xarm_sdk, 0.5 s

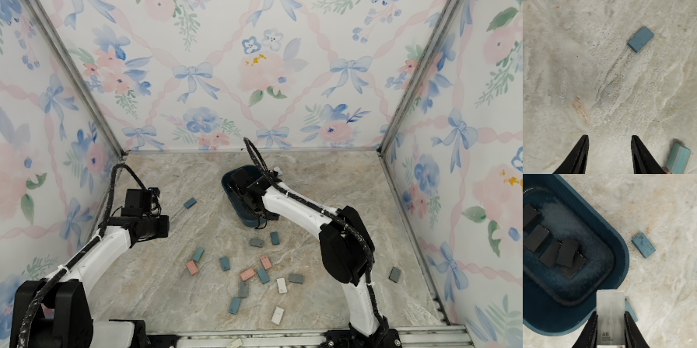R 376 -60 117, 41 -20 -89, -33 -94 6, 23. L 332 293 102, 50 0 -87, -1 -100 -1, 37. Camera -113 -22 907, 63 -2 -78, -2 -100 0
right.set_servo_cartesian([375.6, -59.5, 116.6, 175.9, -26.8, -17.3])
right.set_gripper_position(219)
left.set_servo_cartesian([331.9, 292.8, 102.3, -179.7, -29.8, -0.9])
left.set_gripper_position(347)

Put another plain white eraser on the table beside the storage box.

right.set_servo_cartesian([456.1, -82.3, 134.1, 179.9, -27.7, 1.3])
right.set_gripper_position(114)
left.set_servo_cartesian([331.8, 292.8, 102.3, -179.7, -29.8, -0.8])
